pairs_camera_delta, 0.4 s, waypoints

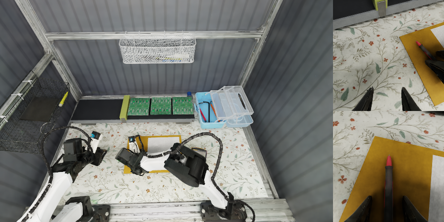R -171 236 933, -19 -8 98, 96 -22 17, 41. L -331 202 844, 24 -7 97, 95 25 -21, 37. Camera 891, -1 -63 -78

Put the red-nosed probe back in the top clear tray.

R: position x=-1 y=+0 z=-1 rotation rx=-0.5 ry=+0.0 rz=+0.0 grip=-41 | L: position x=+1 y=+0 z=+0 rotation rx=+0.3 ry=-0.6 rz=-0.2 grip=+1
